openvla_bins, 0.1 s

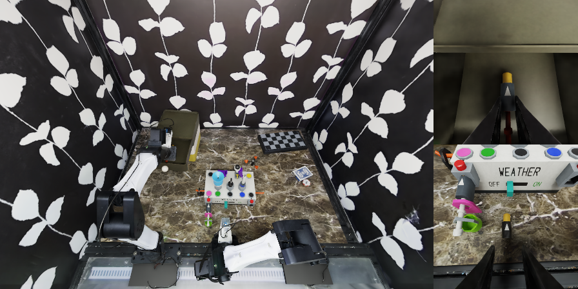R 33 386 767, 2 -11 99, 100 3 -2, 43. L -232 40 885, 3 2 100, 100 8 -3, 22. Camera 886, 1 -63 -77

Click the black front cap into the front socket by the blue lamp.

128 128 128 128 128 128 122 128 128 128 128 128 128 31
